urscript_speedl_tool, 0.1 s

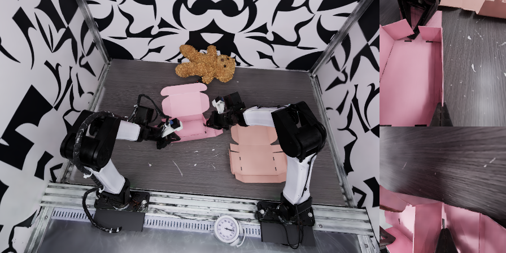R 86 828 478, -66 73 20, 75 65 9, 0. L -47 809 394, 80 59 11, 16 -4 -99, 1. Camera 840, 1 87 49, 100 -1 0

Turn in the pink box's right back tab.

speedl(in_tool([-0.002, 0.005, 0.005, -0.01, -0.02, 0.02]), a=5) # right
rq_move(255) # right
speedl(in_tool([0.000, 0.000, 0.000, 0.00, 0.00, 0.00]), a=5) # left
rq_move(255) # left
